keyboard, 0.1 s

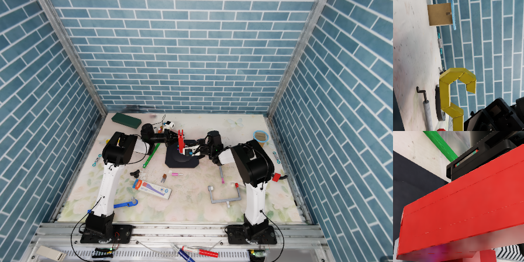R -35 782 560, -82 39 43, -1 -75 66, 15. L -81 778 619, 100 -1 4, -1 -100 -9, 12. Camera 861, 1 76 65, 100 -1 0

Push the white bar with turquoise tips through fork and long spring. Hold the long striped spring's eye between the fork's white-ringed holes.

R> d1 w1 x1 L> x12
